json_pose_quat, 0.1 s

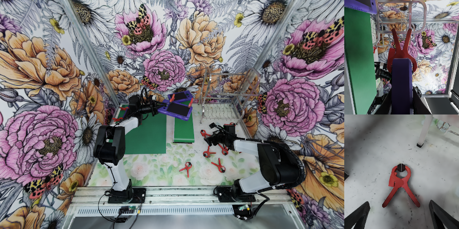R 359 -233 42, 60 38 -71, 54 -84 0, 92. L 452 100 275, 22 -98 1, -1 1 100, 22. Camera -65 58 796, 65 -1 -76, -1 -100 0
{"right": {"position": [0.359, -0.233, 0.042], "rotation": [0.106, -0.887, -0.258, -0.367], "gripper": 0.092}, "left": {"position": [0.452, 0.100, 0.275], "rotation": [0.705, 0.700, 0.076, 0.080], "gripper": 0.022}}

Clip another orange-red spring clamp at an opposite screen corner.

{"right": {"position": [0.362, -0.234, 0.027], "rotation": [0.108, -0.888, -0.253, -0.368]}, "left": {"gripper": 0.000}}
